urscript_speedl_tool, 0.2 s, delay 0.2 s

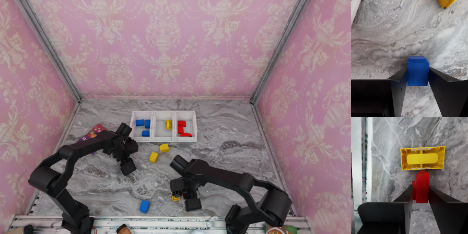R 52 853 257, -14 99 -2, -16 0 99, 19. L -237 853 404, 11 99 7, 53 0 -85, 27. Camera 880, 0 78 63, 100 0 0

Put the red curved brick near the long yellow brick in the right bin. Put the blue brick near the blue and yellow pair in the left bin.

speedl(in_tool([0.015, 0.016, -0.105, -0.01, 0.01, 0.00]), a=5) # right
rq_move(255) # right
speedl(in_tool([0.017, -0.007, -0.087, 0.10, 0.17, 0.03]), a=5) # left
rq_move(255) # left
